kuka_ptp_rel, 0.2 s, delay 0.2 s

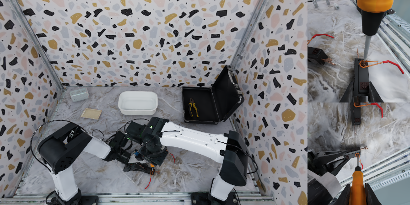R joints 63 97 83 -77 0 97, 135 -36 152, -1 -1 -100, -57 -82 2, 21. L joints -39 106 33 12 57 54, 150 2 28, -31 -83 -46, -94 33 3, 23. Camera -145 -12 855, 66 -4 -75, -3 -100 3

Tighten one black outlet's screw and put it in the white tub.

R: GRIP(0.0)
L: PTP_REL {A1 -0.13, A2 -0.32, A3 -0.32, A4 0.77, A5 -0.18, A6 -0.44}
L: GRIP(0.0)
